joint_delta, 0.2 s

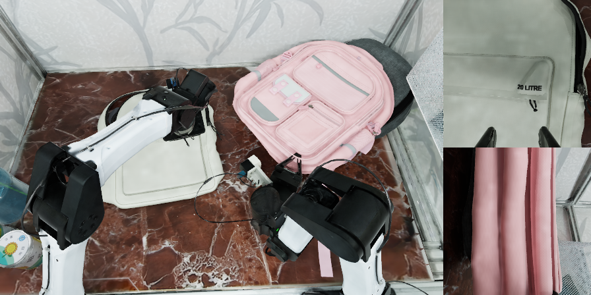R joints 45 117 24 84 76 -82, 325 -212 99, 85 -53 -5, 5 -1 100, 41. L joints -34 125 104 -51 -20 -43, 439 75 101, 44 12 -89, 21 -98 -2, 35. Camera -7 -26 789, 48 0 -87, -4 -100 -2

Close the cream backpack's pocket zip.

R503499500507500492459 L487548515527457435499
